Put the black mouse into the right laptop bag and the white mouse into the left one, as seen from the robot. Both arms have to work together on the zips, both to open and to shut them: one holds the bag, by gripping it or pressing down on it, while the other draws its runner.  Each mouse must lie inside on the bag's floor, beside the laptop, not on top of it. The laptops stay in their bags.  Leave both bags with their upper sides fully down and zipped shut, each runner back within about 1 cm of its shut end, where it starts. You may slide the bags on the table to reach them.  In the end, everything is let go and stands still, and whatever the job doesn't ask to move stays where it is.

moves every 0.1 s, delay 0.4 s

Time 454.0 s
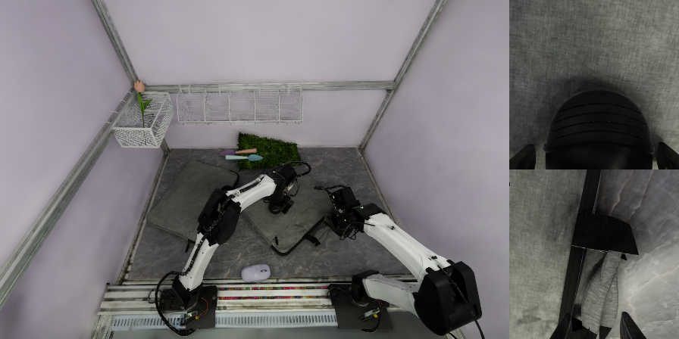C551 R571700340491595530576526441034 L520708367516597517577498436087

R502504492 L498496497
R501503495 L498496497
R500502497 L498496497
L498496497
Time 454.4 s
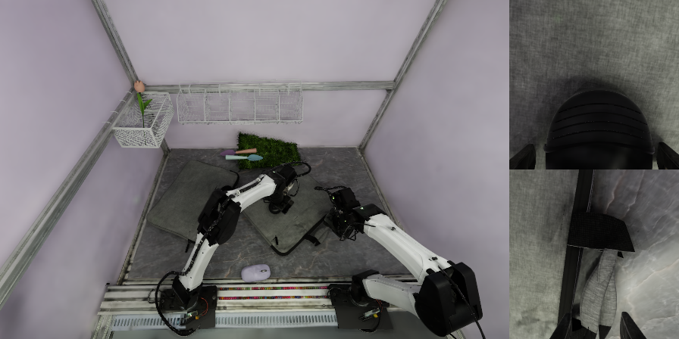C551 R571700339492595530574526438034 L520708367516597517577498436087

L498496497
L498496497
L498496497
R497511500500499501508 L498496497500498501460
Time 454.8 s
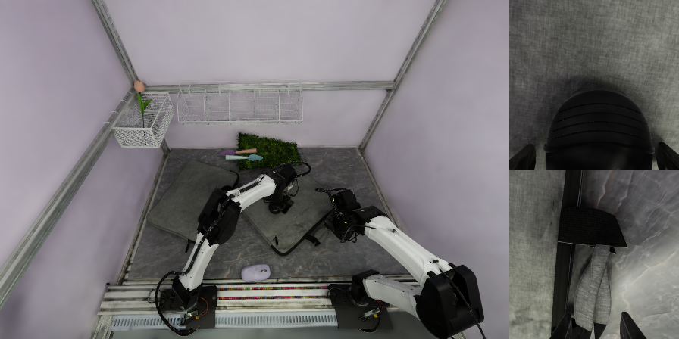C551 R572701337492595529573525437034 L520708367516597517577498436087

R495520500500498501508 L498496497500498501460
R493524501500498501505 L498496496500498501460
R492516505 L498496496500499501460
R493512509503499501500 L498496496500499501460
R495511509503499501500 L498496495499499501460
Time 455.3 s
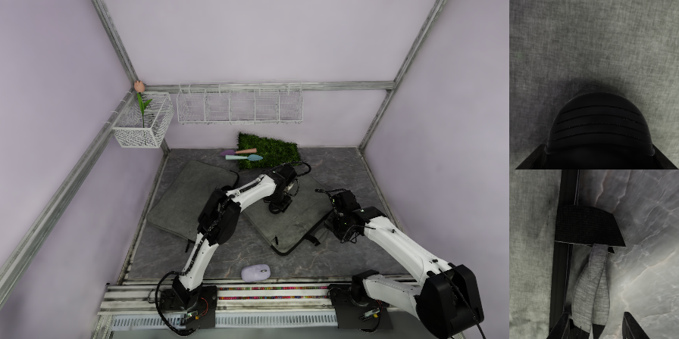C551 R572703336492596528573525436039 L520708367517597517577498436065

R496513507 L498496495
R496512506 L498496496
R496510506 L498496496
R496509506 L498496496
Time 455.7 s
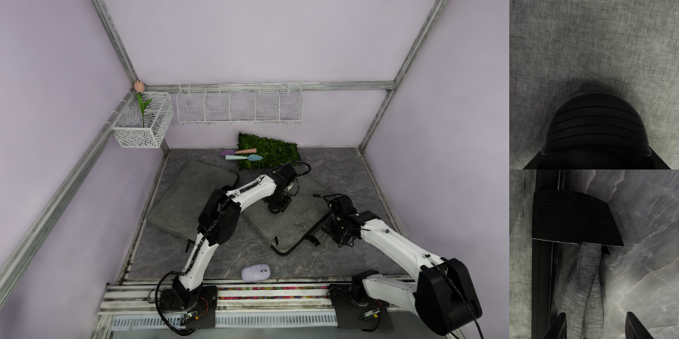C551 R571709335492596527574524437041 L520708367516597518578498437061

R496509506 L498496496
R496509505 L498496496
R497506505 L498496496
R497504505 L498496496
